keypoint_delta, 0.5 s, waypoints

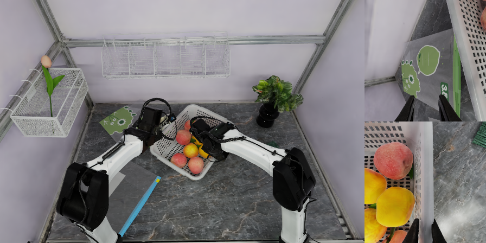R 151 767 477, 25 88 41, 82 3 -57, 18. L -140 710 563, -12 66 74, 47 70 -54, 28. Camera 872, 0 77 64, 100 0 0

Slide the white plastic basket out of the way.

R586497393518502484490500505 L500500500498497502502504497
